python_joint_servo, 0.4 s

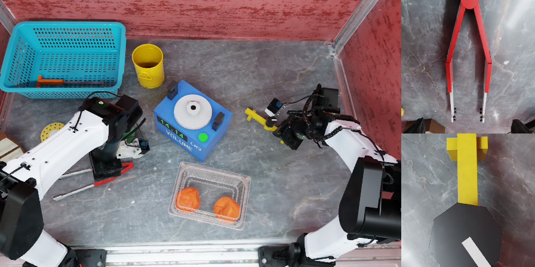R joints -8 101 59 -30 -24 -56, 368 -292 43, 34 35 -87, 78 -62 5, 14. L joints -27 100 73 -76 -13 42, 245 223 87, -11 32 -94, -95 -32 0, 67. Camera 13 2 851, 39 -6 -92, -2 -100 6
right.servo_j([-0.145, 1.762, 1.031, -0.519, -0.426, -0.974])
right.gripper.move(0.014)
left.servo_j([-0.477, 1.752, 1.276, -1.332, -0.235, 0.729])
left.gripper.move(0.067)

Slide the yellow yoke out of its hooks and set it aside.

right.servo_j([-0.142, 1.798, 1.000, -0.498, -0.465, -0.979])
right.gripper.move(0.000)
left.gripper.move(0.068)
